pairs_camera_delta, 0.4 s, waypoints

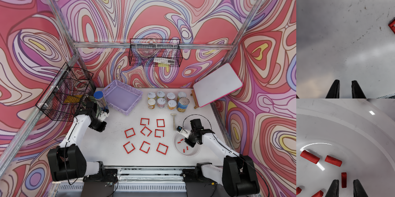R 284 296 875, -10 42 90, 61 -69 38, 18. L -312 204 827, 5 50 86, 93 28 -22, 18. Camera 896, 1 -63 -78

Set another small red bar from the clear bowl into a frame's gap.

R: position x=+0 y=+9 z=+8 rotation rx=-1.1 ry=+0.1 rz=-0.1 grip=+1 | L: position x=+0 y=+0 z=+0 rotation rx=-0.1 ry=+0.0 rz=+0.4 grip=+1
